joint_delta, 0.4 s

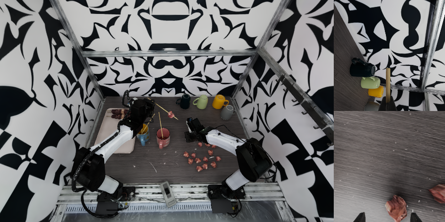R joints 31 92 53 -25 6 15, 324 -131 61, 44 15 -88, 26 -96 -4, 52. L joints -26 86 64 9 -7 -86, 445 107 281, 91 -33 -25, 20 -18 96, 3. Camera -128 41 909, 62 -2 -78, -2 -100 1

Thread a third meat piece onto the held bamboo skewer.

R491524501483507488499 L500500499500500500497
